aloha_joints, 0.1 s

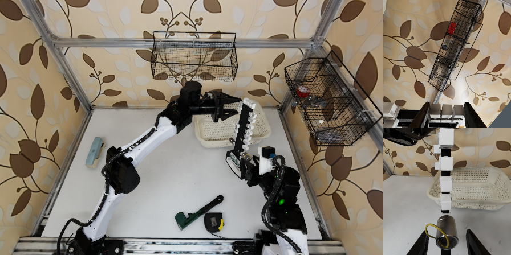R joints -6 30 25 -11 -25 2, 263 -259 228, 90 34 -27, 31 -94 -16, 46. L joints -41 138 139 -9 42 -108, 417 -213 352, 11 -99 -7, 37 -2 93, 40. Camera -116 -59 889, 63 1 -78, 1 -100 -1
[-0.724, 2.402, 2.431, -0.150, 0.725, -1.881, 0.43, -0.099, 0.527, 0.439, -0.197, -0.438, 0.036, 0.50]

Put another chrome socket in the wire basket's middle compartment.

[-0.724, 2.402, 2.431, -0.150, 0.725, -1.881, 0.00, -0.091, 0.527, 0.425, -0.160, -0.451, 0.035, 0.50]
